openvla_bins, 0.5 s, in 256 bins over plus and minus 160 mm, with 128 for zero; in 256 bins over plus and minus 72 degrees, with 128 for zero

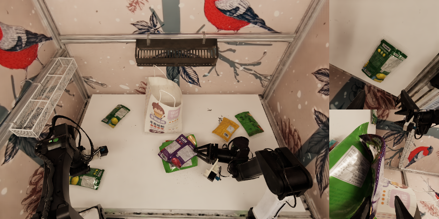R 143 190 855, -97 -10 21, -12 -54 -83, 35. L -333 236 792, -2 52 86, 41 79 -46, 50. Camera 909, -2 -64 -77

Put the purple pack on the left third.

126 125 126 138 128 125 34 128 128 128 128 128 128 140
